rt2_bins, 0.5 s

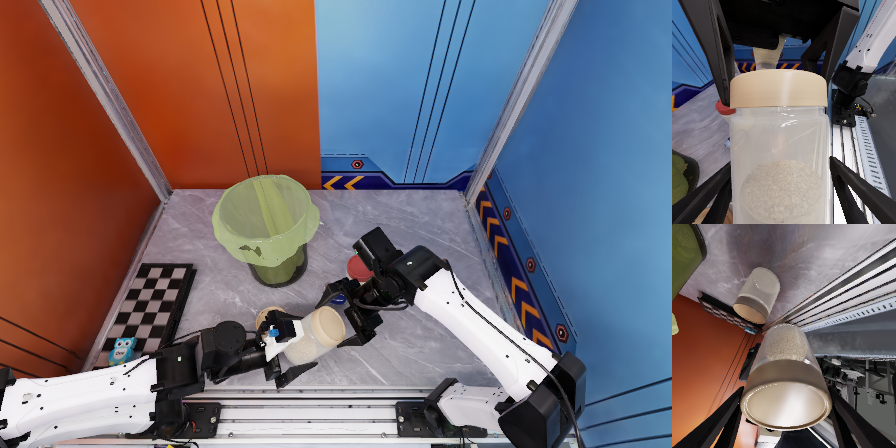R 138 -56 237, -20 69 -69, -81 -51 -28, 83. L 120 1 190, 34 -87 -37, -94 -33 -10, 93. Camera -117 -61 868, 64 -1 -77, 0 -100 0

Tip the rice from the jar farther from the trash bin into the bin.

0 128 128 128 128 128 128 58 129 126 126 128 128 128 0
